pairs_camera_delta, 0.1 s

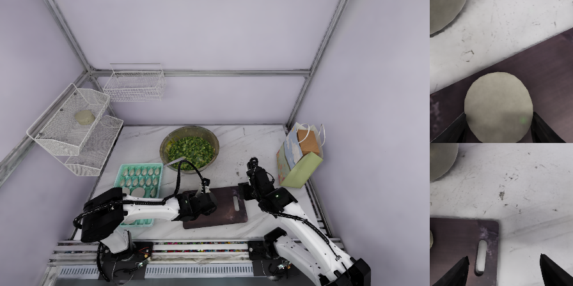R 153 191 796, -12 2 99, 98 -15 12, 79. L -53 269 851, 18 6 98, 94 28 -19, 64. Camera 876, 0 -64 -77

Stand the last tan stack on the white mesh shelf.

R: rotation rx=-0.1 ry=+0.0 rz=+0.0 grip=+1 | L: position x=+4 y=-20 z=-20 rotation rx=+1.1 ry=+1.2 rz=-1.7 grip=-4
